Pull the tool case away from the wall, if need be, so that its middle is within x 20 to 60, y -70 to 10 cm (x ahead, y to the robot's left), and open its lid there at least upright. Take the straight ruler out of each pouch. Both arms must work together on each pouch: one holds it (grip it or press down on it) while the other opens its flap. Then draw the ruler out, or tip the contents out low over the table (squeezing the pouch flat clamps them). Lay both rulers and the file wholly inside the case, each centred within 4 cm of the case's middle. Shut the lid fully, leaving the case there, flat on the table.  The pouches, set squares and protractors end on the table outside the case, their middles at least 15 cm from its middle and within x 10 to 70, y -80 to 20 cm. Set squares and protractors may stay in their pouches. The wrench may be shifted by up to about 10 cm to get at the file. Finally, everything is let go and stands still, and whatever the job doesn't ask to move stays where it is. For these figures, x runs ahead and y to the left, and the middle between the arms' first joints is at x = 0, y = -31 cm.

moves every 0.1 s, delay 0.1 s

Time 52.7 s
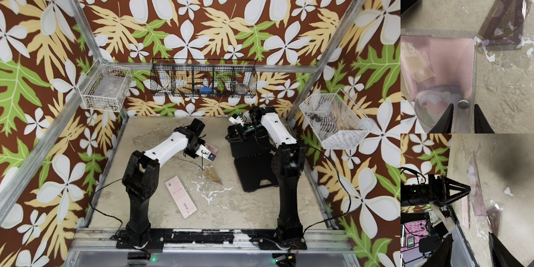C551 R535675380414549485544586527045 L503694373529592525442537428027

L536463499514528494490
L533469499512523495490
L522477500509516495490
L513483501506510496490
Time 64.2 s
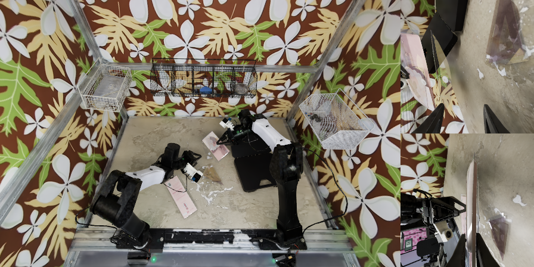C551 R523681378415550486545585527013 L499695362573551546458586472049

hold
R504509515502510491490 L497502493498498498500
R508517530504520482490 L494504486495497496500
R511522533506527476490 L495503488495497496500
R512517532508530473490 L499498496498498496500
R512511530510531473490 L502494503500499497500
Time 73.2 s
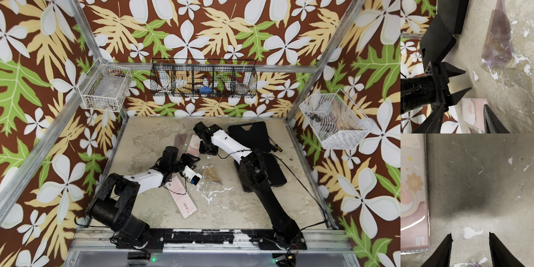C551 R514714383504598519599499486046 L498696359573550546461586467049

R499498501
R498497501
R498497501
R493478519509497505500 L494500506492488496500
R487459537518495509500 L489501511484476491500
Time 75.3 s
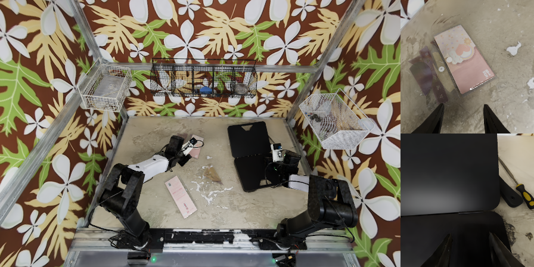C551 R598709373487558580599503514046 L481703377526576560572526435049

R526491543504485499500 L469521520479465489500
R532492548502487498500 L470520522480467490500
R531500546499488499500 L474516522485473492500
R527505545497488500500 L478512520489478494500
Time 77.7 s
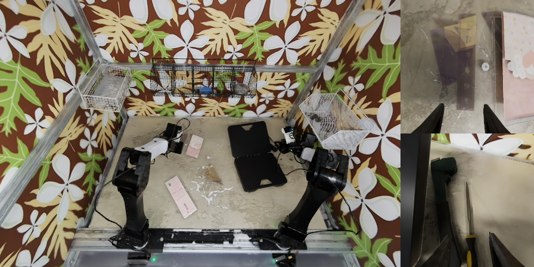C551 R620709402474558577595499533046 L468711391512588547597500474049

L500517502
L500520499501499500495
L500521498501499500495
L500521496500499500495
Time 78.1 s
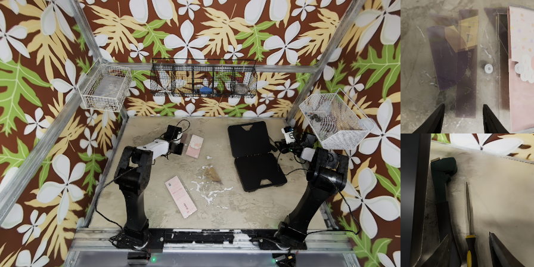C551 R620709402474558577595499533046 L468715391512587547597500475046

L500522495499500500500
L500516495
L501510497
L501508496
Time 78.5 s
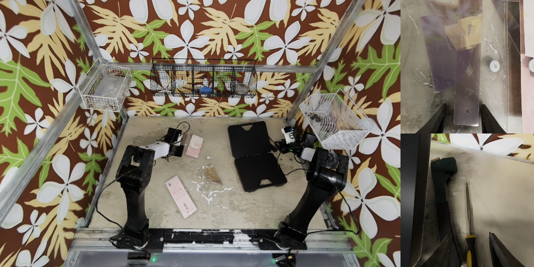C551 R620709402474558577595499533046 L467720391512587547597501475043

L500508495
L500508495
L500508495
L500508494499500500460
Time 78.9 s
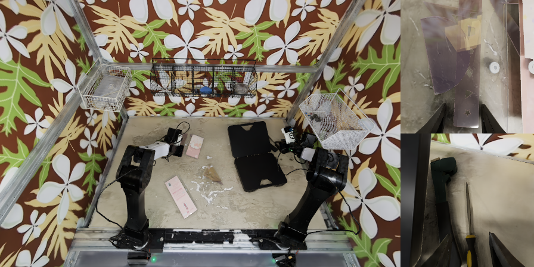C551 R620709402474558577595499533046 L468720391512587548597500475043

L500508494498500500460
L500508493497500501472
L500508492497500501472
L500508492497500501472
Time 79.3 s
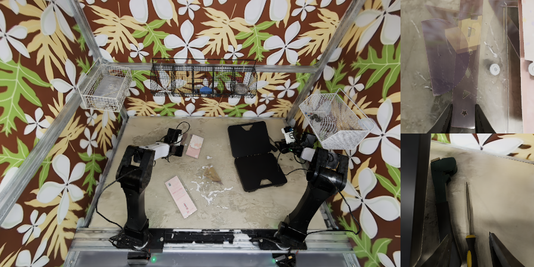C551 R620709402474558577595499533046 L468720392512586550597501475028

L497499482494500501490
L493490472492499502490
L495476466492499502490
L498462466495500501490
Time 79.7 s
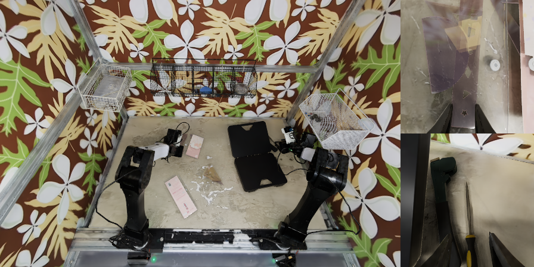C551 R620709402474558577595499533046 L467719389511587547597500476028

L502453477500500500490
L507448488505501499490
L508458496506501498490
L506470500505500499490
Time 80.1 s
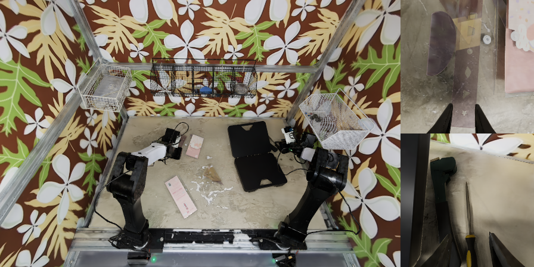C551 R620709402474559577595499532046 L466710380511589544597500476028

L503478502504500499490
L504480504505500499490
L504479505506500499490
L505478506506500498490
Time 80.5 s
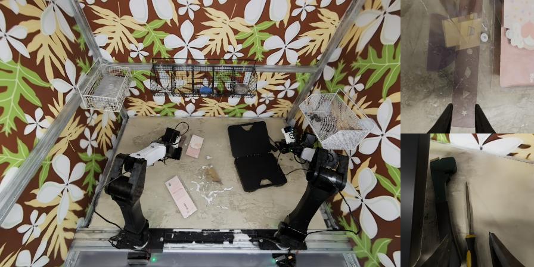C551 R620709402474559577595499532046 L466710379510590543597501476028

L504480506505501498490
L503484506504500499490
L502490505
L502495503
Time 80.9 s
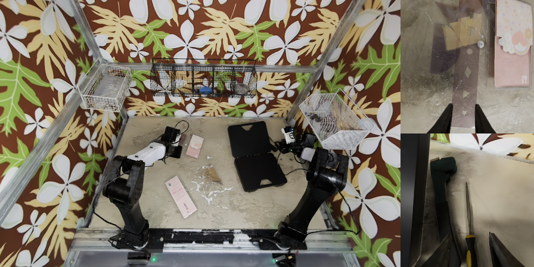C551 R620709402474559577595499532046 L467706380511588546597501476028

L501498502
L500498501
L500498501
hold
hold
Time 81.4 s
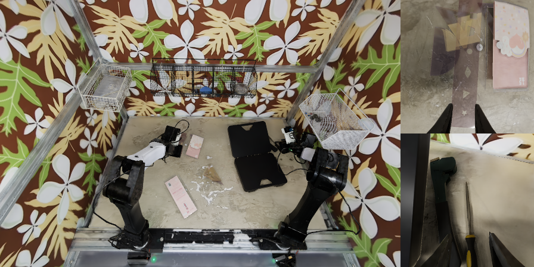C551 R620709402474559577595499532046 L467705381511588547597501476028

hold
L513498493500503500490
L526497485499505501490
L546493475498510501490
L558492469498512501490
L563491468498514501490
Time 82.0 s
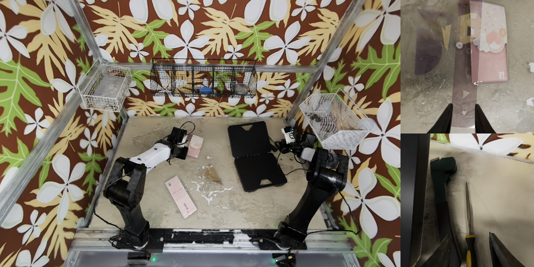C551 R620709402474559577595499532046 L481702375515588545594501466028

L564490469499514501490
L563490471499514501490
L562493472499515501490
L560500473498515503490
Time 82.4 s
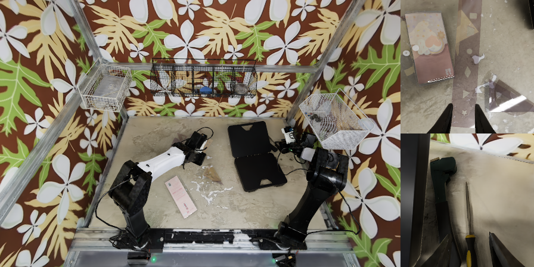C551 R620709402474559577595499532046 L502696366524587544587501450028

L558510474496515504490
L560520475494517506490
L562524476494518507490
R503510500495503499491 L566527478493521507490
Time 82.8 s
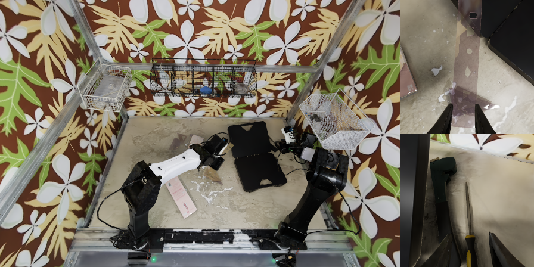C551 R620709402474559577595499532046 L527693358532586538575501434028

R507521499489505498491 L568531478493523508490
R507524501490505498493 L568535481493524508490
R504524501492504499500 L567540483493525508490
R500521499495502499500 L565538492496521504490
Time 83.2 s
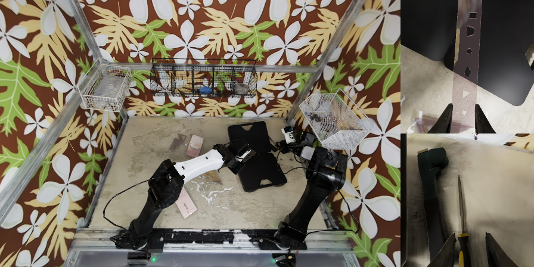C551 R623713403478564574596500529037 L550695354537588531561502421028

R499518499497501500500 L563535499499518500490
R498516499 L540541499499512501490
R497520497497500501500 L521548497498508503490
R495519496497500501500 L503553493496506506490
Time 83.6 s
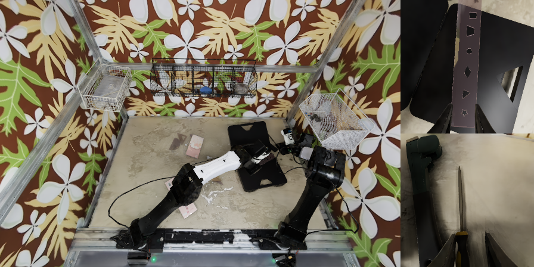C551 R624717403480565573596499527037 L570700355544586526548502413028

R494518494496500501500 L499552495496504505490
R494515494496500501500 L497551495496504505490
R495512494496500501500 L496550494496503505490
R495512494496500501500 L498541496497503503490
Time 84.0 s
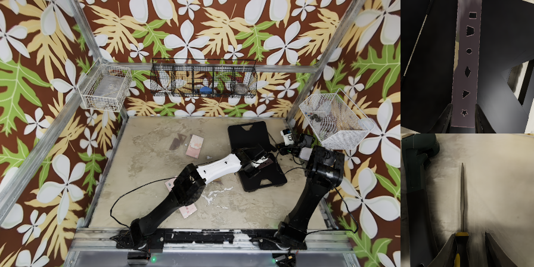C551 R624718404480565573596499527037 L569708353542588524547502412028

R495512494496500501500 L500534497497503503490
R495512494496500501463 L501528498497503502514
R495511494497500501463 L501525498498503502513
R497511494497500501485 L501525498498503502512
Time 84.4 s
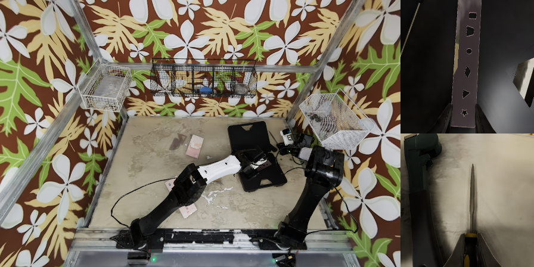C551 R623719404479565573596500528015 L568711353541588523547502412034

R497511494497500501486 L501525498498503502500
R497511494496500501486 L500524497498503502500
R498511494496501501490 L498518498498502502500
R498500493496501501490 L492498495497501504500
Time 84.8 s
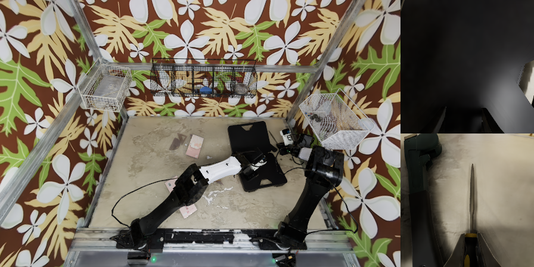C551 R623718404479565573596499528015 L569716353540589521545501411040

R498489493496501501490 L487481492496501507500
R491483486497501501490 L512446505501501491500
R484476480 L538416520507500475500
R479475475 L519426522505498468508
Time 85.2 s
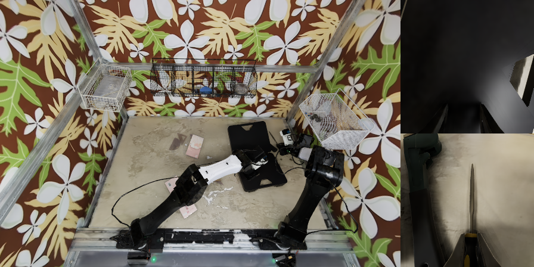C551 R622719402480567572596500527015 L571709352543588520543499410040

R478473477 L492442521501495466508
R486474489 L462460523496492466511
R494474499504500500490 L461449534498490459508
R498475506505499500490 L468440545501490455512
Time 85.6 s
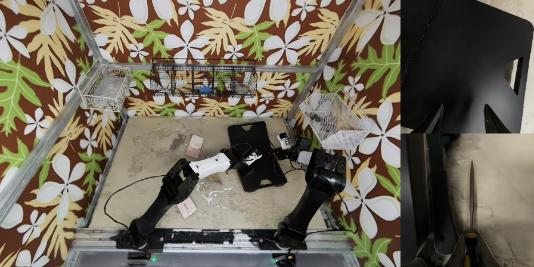C551 R617718393480571568596502526015 L563706356559578519546486413052

R498475506505499500490 L472440549503490454508
R498475506505499500490 L477444552503491456510
R498475506505499500490 L477450553503492459506
R498475507506499500490 L478453558503492462509
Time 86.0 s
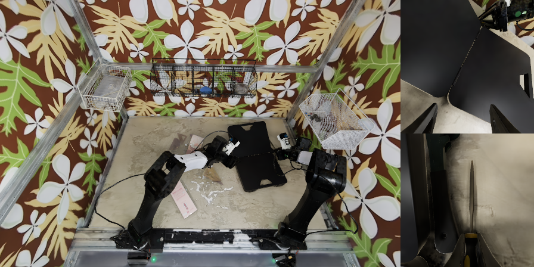C551 R617718393480571567597502526015 L547701373581551528550463422067

R498478508506498500490 L477462562502492464506
R499482509506498500490 L474482562500492469509
R500488507505499500490 L473493561498493473506
R502492506504499500490 L479490552500494478506
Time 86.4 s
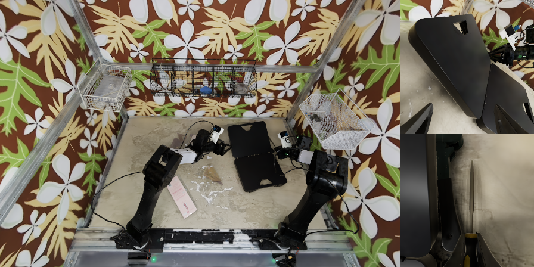C551 R615714394479569569596502527015 L537701394588528538547448429078

R502494505503500500490 L484483543502495481500
R503495504 L494476525504498486500
R503496504 L499476512504500490500
R503497502 L502478504503501494500
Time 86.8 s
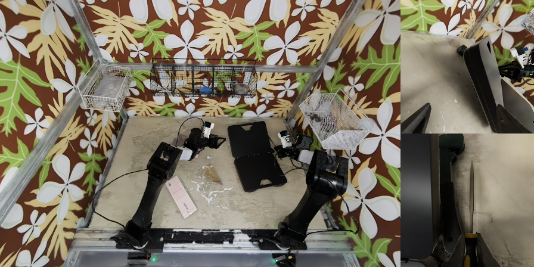C551 R615713394479568570596502527015 L533702404589518543544442431081

R502498502 L502482503503500496500
L501484503502500496500
L501484504502500496500
L501486503502500497500
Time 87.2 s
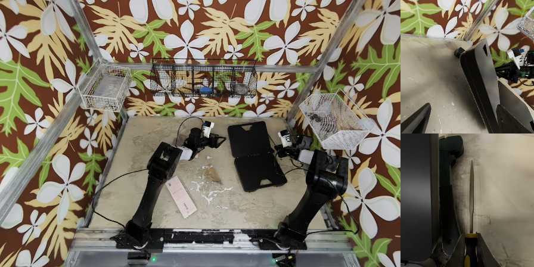C551 R615712395479567571596501527015 L533700404589515542542442431081

L500489503
L499495501
L499496501
L499497501
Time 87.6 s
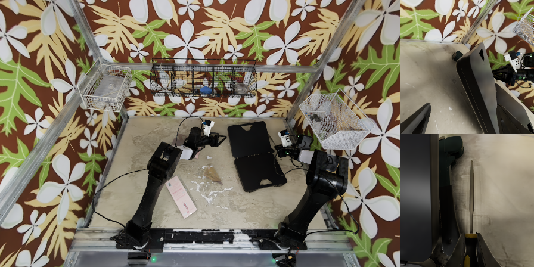C551 R616712395479567571596501527015 L534698404590513542541442430081

L499497501
L499497501
L499497501
L499497501
L500497500
L500497500
L500497500
L500497500
L500497500
L500497500
L500497500
L500497500
L500498500
L500498500
R508493489500516497490 L500497500
R517485479501531495490 L500497500
R515476460502542493490 L500498500
R511470452504546491490
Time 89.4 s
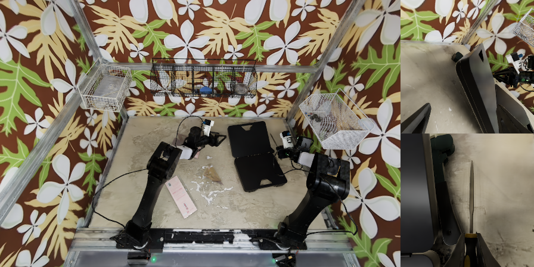C551 R617709390491568572599499513015 L533697405590512542541442430081

R503474447504546492490
R499480445504546493490 L500502500
R491492445503545497490 L500502500
R485502443501544500490
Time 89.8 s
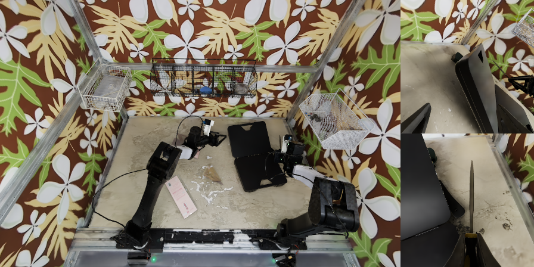C551 R611698376523563574597493476015 L533697405590512542541442430081

R478514443499542503490
R475521442498541505490
R466526448498536505490
R460526453498532504490
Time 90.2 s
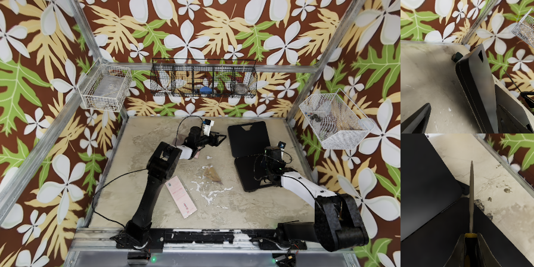C551 R593699361541565564584501446015 L533697405590513542541442430081

R457524471501524502490
R458521486503519501490
R481528490502514497490
R500534490501511494490
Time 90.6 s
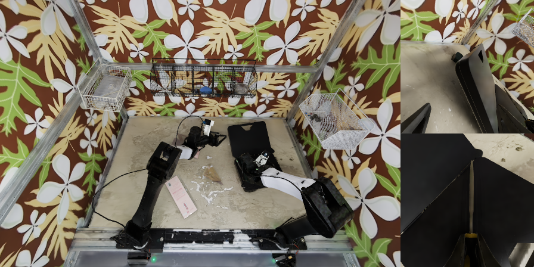C551 R575705357543568559577506437015 L533697405590513542541442430081

R516535486498508492490
R520534485497506490490
R518524488497504490490
R515514492499503491490
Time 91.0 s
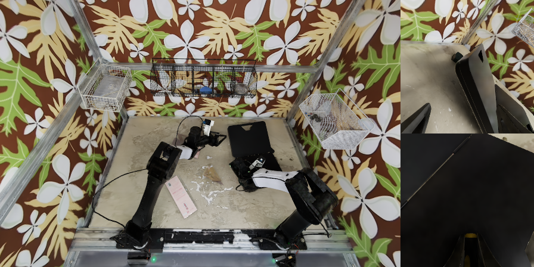C551 R574714354546569555574504433015 L533697405590513542541442430081

R514507494500503492516
R514506493499503491516
R515506491498503491513
R515506491498502491500
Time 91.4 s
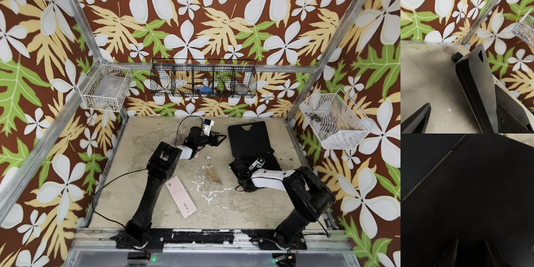C551 R574715355547569555573505432029 L533697405590513542541442430081

R514506491497502492500
R510505493498501494500
R505494491493498495500
R502483488488494497500
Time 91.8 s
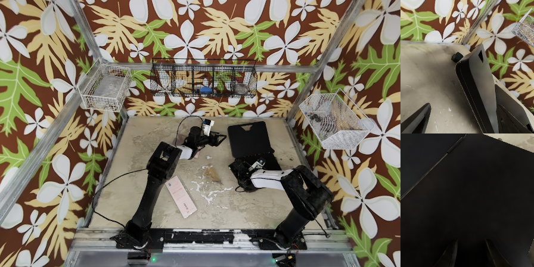C551 R576716354550566556572503431029 L533697405590513542541442430081

R499480487483489505500
R496478489481484514500
R508486487479483524488
R516495485477482531488
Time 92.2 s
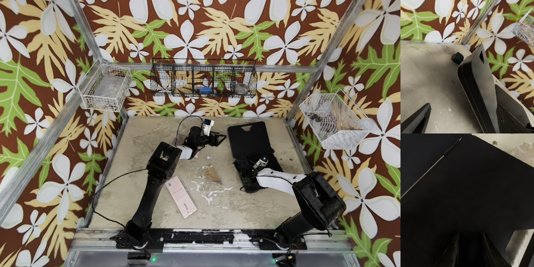C551 R579711351545574550576498435026 L533697405590513542541442430081

R523500483476483535485
R521502482477482537491
R521499496485485534492
R523490514494489531500
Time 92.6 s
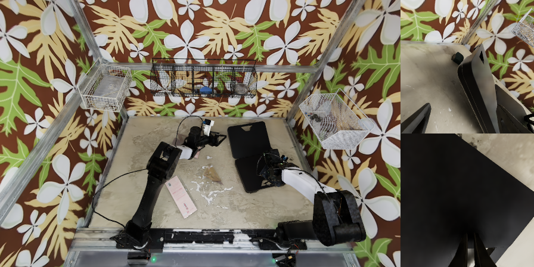C551 R596711345521593529575504434007 L533697405590513542541442430081

R513498518499491524494
R502509514501491518500
R489513509503490512500
R487512510505492509500
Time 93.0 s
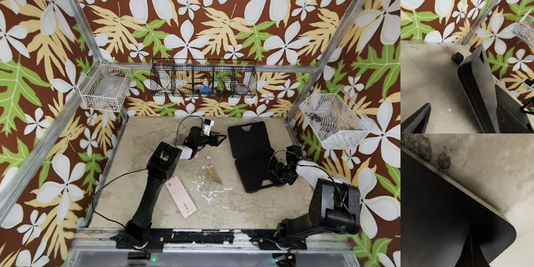C551 R605714346504598521573511433000 L533697405590513542541442430081

R489510512507494507500
R491509514507495506500
R490510511506495506500
R488514506504495507500
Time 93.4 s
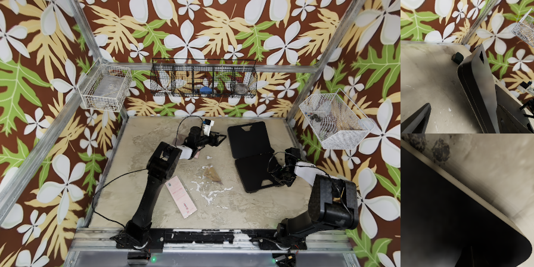C551 R604718346501598521575513435000 L533697405590513542541442430081

R489514506504496507500
R489514506503496507500
R489514506503496507500
R489513506503496507500
